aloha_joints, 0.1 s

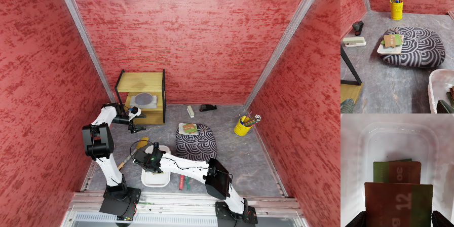R joints 77 125 108 -64 18 64, 154 131 98, 34 8 -94, 21 -98 0, 67. L joints 17 108 86 -76 69 99, 362 249 205, 22 -91 -36, -97 -23 -1, 87. Camera -118 13 883, 64 10 -76, 14 -99 -1
[0.304, 1.887, 1.508, -1.328, 1.204, 1.731, 0.99, 1.338, 2.173, 1.890, -1.119, 0.317, 1.116, 0.77]

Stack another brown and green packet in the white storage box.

[0.304, 1.887, 1.508, -1.328, 1.204, 1.731, 1.00, 1.310, 2.209, 1.907, -1.092, 0.306, 1.088, 0.65]
